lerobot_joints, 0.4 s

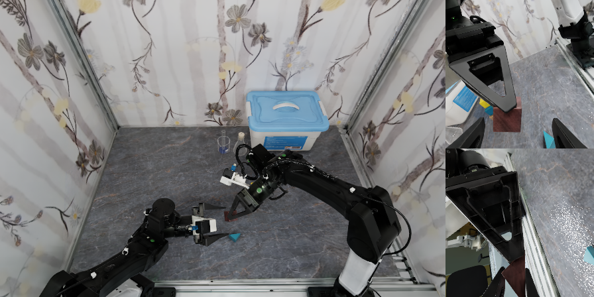R joints 38 103 84 -62 -57 -7, 196 29 202, -45 72 -53, 52 -27 -81, 19. L joints -27 60 14 34 50 37, 182 59 189, 17 -97 -14, -88 -9 -47, 74. Camera -124 61 905, 63 0 -77, 0 -100 0
{"right_j1.pos": 37.6, "right_j2.pos": 103.2, "right_j3.pos": 84.3, "right_j4.pos": -61.8, "right_j5.pos": -57.3, "right_j6.pos": -6.9, "right_grip.pos": 20, "left_j1.pos": -27.0, "left_j2.pos": 60.0, "left_j3.pos": 14.4, "left_j4.pos": 33.8, "left_j5.pos": 50.4, "left_j6.pos": 37.1, "left_grip.pos": 78}

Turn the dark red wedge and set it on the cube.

{"right_j1.pos": 37.6, "right_j2.pos": 103.2, "right_j3.pos": 84.3, "right_j4.pos": -61.8, "right_j5.pos": -57.3, "right_j6.pos": -6.9, "right_grip.pos": 14, "left_j1.pos": -28.8, "left_j2.pos": 61.5, "left_j3.pos": 15.4, "left_j4.pos": 36.9, "left_j5.pos": 46.4, "left_j6.pos": 36.7, "left_grip.pos": 78}
